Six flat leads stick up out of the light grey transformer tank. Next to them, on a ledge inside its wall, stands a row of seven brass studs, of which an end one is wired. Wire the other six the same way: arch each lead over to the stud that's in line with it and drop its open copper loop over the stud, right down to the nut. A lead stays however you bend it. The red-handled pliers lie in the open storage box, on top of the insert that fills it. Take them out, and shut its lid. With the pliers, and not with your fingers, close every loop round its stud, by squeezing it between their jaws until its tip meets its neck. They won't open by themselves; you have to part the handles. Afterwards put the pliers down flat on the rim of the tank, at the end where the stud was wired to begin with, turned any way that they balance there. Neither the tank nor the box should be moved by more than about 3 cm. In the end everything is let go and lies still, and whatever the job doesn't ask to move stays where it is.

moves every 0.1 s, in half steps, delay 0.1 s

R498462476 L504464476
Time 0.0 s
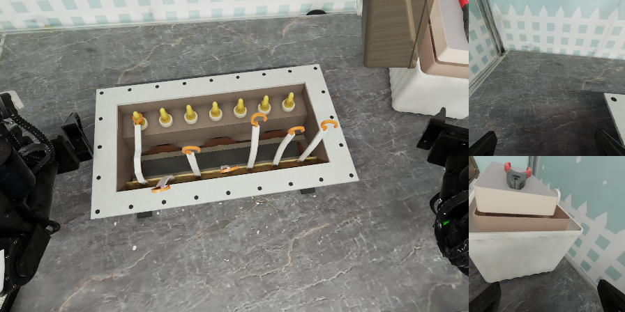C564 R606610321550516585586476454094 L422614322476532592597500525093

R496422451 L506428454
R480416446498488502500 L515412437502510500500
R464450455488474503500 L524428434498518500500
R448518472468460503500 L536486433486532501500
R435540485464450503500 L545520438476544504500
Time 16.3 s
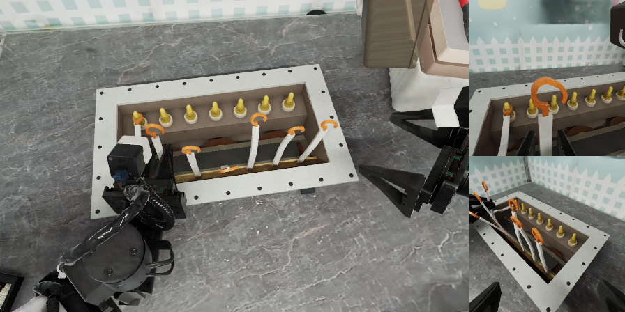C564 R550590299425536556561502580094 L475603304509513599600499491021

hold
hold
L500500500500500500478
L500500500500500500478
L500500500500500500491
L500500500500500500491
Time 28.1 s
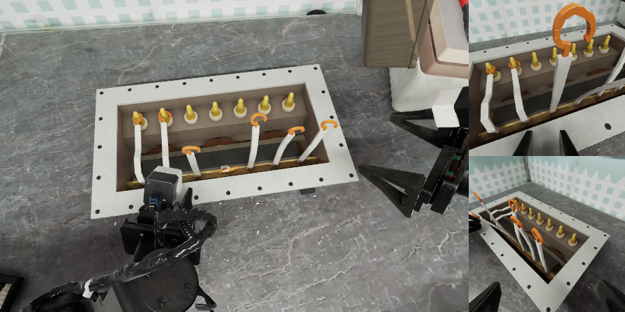C564 R550590299425536556561501580094 L484612291512534593598510483025

L525430556546494480500
L513438557532496481500
L504446543522496482494
L512458525515500485494
L515470509511504489500
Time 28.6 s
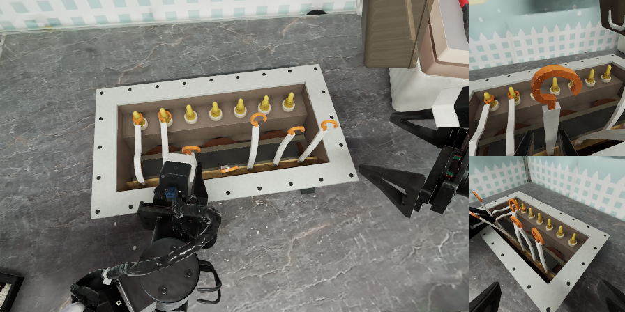C564 R550590299425536556561501580094 L486606299510517598599507488020

L513478507507504493500
L512482505504502494500
L512484505504502494500
L508486505504502494479
L506492502502502496479
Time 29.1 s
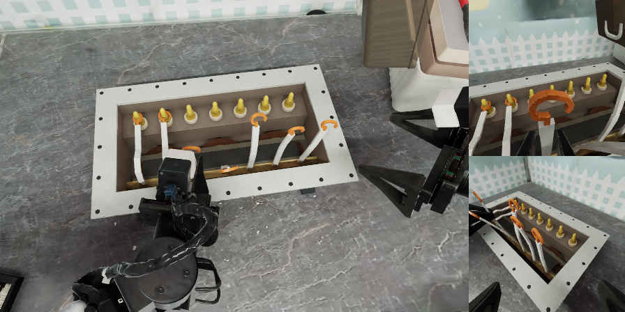C564 R550590299425536556561501580094 L487604300511515598599505488010

L502498502502500498491
L502498502502500498491
L500498502500500498491
L499498506488500497491
L499500512476500496491
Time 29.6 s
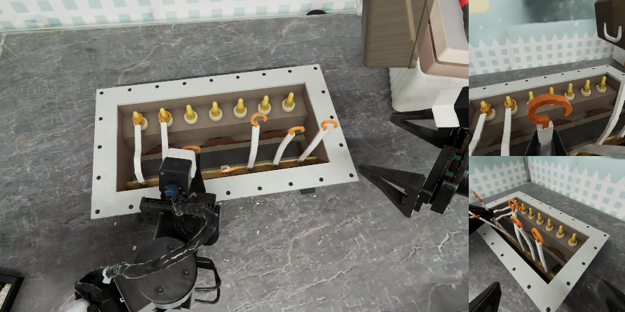C564 R550590299425536556561501580094 L487604300511514598599505488010

L497506516466502495491
L495510514460502495491
L495516512456502494491
L495520508454502494491
L498512502468500495491
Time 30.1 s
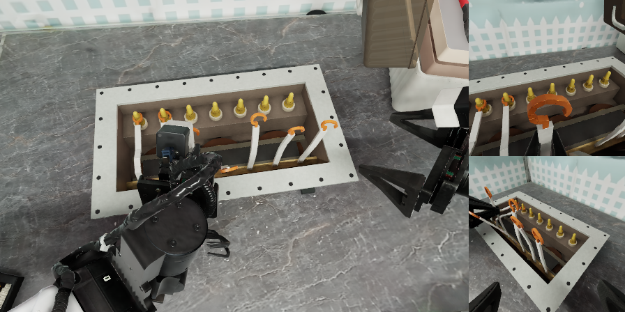C564 R550590299425536556561501580094 L487604305512534593599501487010

L498504496480500494491
L499504490490500495514
L499502490492500495513
L499502492494500496511
L495500494
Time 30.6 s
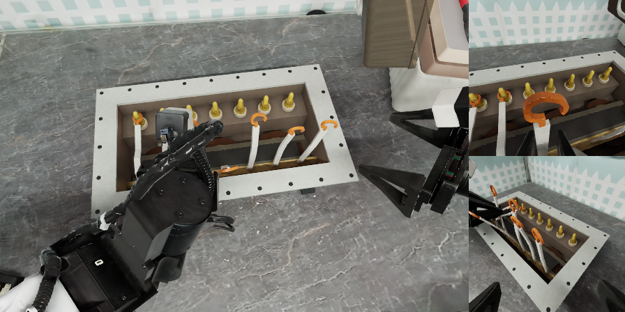C564 R550590299425536556561501580094 L487605305513541590599497487021

L495496494
L492496495
L494494496516498497500
L496496498532498497500
L494498498549496496500
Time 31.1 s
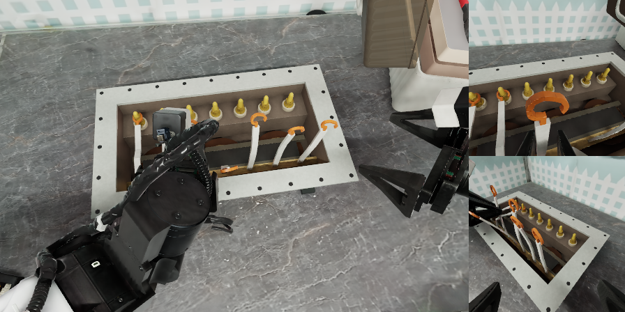C564 R550590299425536556561501580094 L487603305514536592599494487021

L496498502556494497500
L498484504545494496500
L498464504535496493500
L496454502525496492500
L494474498514498497500
